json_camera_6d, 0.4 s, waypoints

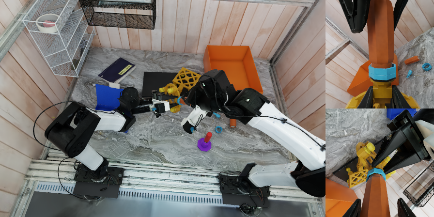R 98 -31 741, -46 -10 88, -76 -47 -45, 48. L 51 -32 813, 98 -16 8, 14 97 19, 22. Camera 894, 1 -52 -85
{"right": {"position": [0.098, -0.031, 0.741], "rotation": [-0.454, 0.879, -0.142, -0.762, -0.466, -0.449], "gripper": 0.048}, "left": {"position": [0.051, -0.032, 0.813], "rotation": [0.109, 0.180, -0.978, 0.139, 0.971, 0.194], "gripper": 0.022}}

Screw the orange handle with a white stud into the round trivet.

{"right": {"position": [0.100, -0.025, 0.738], "rotation": [-0.456, 0.879, -0.138, -0.772, -0.468, -0.430], "gripper": 0.043}, "left": {"position": [0.051, -0.032, 0.813], "rotation": [0.111, 0.180, -0.977, 0.139, 0.971, 0.194], "gripper": 0.000}}
